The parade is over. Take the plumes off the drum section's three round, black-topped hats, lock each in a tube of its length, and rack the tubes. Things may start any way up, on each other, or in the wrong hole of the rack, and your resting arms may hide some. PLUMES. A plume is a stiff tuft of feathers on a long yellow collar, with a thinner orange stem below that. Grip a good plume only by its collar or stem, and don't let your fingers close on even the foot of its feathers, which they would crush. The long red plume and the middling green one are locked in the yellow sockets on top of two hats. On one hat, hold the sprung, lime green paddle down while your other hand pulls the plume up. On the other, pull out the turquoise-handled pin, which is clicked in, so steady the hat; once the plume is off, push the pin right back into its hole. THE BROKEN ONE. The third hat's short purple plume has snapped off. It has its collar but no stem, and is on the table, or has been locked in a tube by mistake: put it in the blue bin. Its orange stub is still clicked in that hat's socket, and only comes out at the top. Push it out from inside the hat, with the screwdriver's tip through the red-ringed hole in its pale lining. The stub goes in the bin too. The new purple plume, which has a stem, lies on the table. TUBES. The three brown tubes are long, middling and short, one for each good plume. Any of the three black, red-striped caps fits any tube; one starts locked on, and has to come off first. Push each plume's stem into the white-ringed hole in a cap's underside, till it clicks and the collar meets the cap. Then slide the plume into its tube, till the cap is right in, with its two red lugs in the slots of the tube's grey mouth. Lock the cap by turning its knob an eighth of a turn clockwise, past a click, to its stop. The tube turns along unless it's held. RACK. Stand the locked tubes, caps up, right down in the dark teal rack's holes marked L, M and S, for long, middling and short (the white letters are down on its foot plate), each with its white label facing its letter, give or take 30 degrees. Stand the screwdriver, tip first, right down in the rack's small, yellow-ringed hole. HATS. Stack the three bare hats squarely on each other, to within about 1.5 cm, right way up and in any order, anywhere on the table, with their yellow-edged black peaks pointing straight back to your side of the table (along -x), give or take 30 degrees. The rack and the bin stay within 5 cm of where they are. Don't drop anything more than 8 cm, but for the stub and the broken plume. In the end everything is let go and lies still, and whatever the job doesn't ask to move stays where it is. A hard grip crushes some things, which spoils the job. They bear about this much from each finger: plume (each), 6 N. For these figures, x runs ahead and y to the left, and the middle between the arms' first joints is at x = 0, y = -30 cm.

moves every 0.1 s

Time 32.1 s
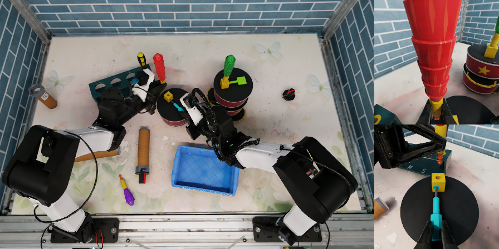C568 R494691340435541564570500571013 L480677358570513570571500429013

L498518499
L498518498
L498518498
L498520496
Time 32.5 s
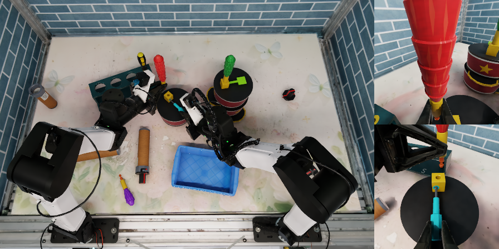C568 R494691340435541564570500571013 L480678359570512570571500429013

L499521495
L499521495
L498521495498501502500
L497519495497501502500
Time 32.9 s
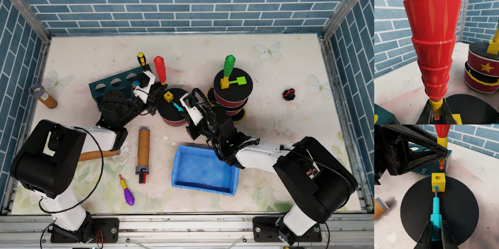C568 R494691340435541564570500571013 L480679359570512570571500429013

L497517495
L497517495
L497517495
L497517495
L498515495
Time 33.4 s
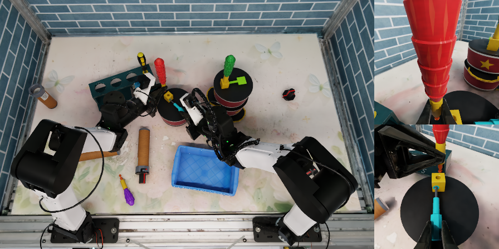C568 R494691340435541564570500571013 L480682358570514570571500429013

L499510497
L499503499
hold
hold
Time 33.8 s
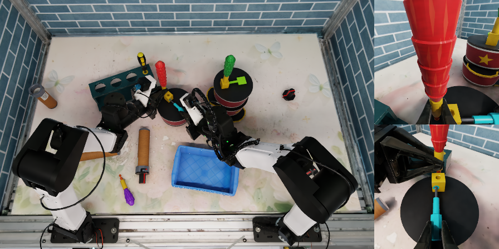C568 R494691340435541564570500571013 L480683357571514569570500428013

hold
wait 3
L502501498
L504500496
L506500495
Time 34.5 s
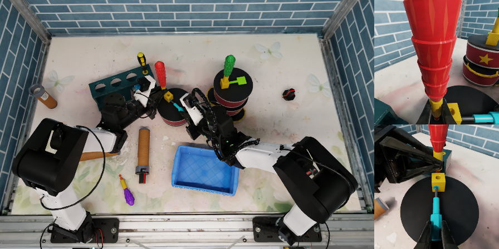C568 R494691340435541564570500571013 L480684357571515569570500428013

L507499494
L507498494
L508497494
L508497493
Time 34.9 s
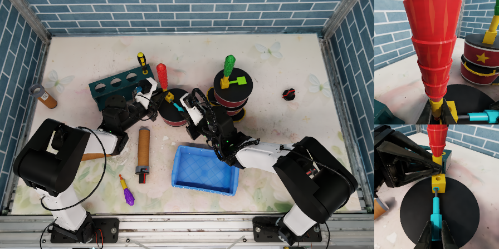C568 R494691340435541564570500571013 L481684356571514569569500428013

L508497493
L508497493
L508497492
L508497492
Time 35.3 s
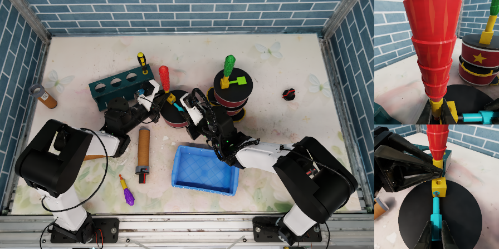C568 R494691340435541564570500571013 L483684354571514569570501428013

L508497492
L507497493
L505497494
L505497494
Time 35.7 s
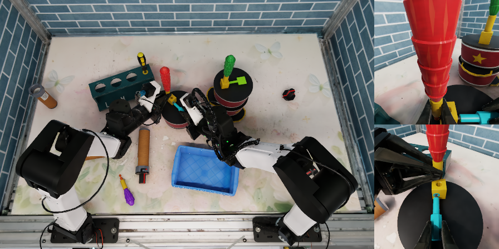C568 R494691340435541564570500571013 L483684354570513570571502429013

L505498494
L505497494
L505497494
L505498496
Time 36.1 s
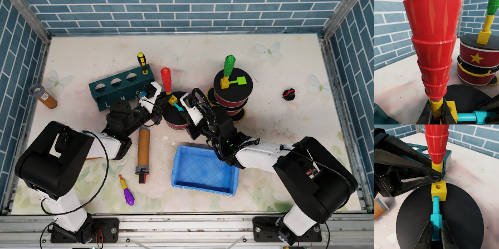C568 R494691340435541564570500571013 L484684353570514570571501429013

L503498498
L502498499
L502498499
L502498499
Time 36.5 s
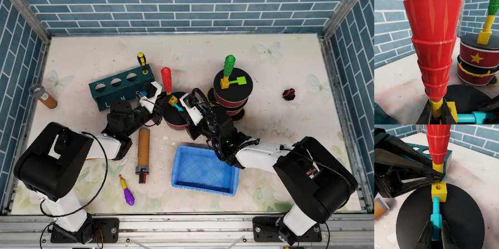C568 R493691340435541564570500571013 L484684353570515570571500430013

L502498499
L502498499
L502498499
L502498499
L502498499
L502498499
L502498499
L501498500
L501498500
L501498500
L501498499
L501498500
L501498500
L501498500
L501498500
L501498500
L496495504
L491491508
L489483510
L488477511
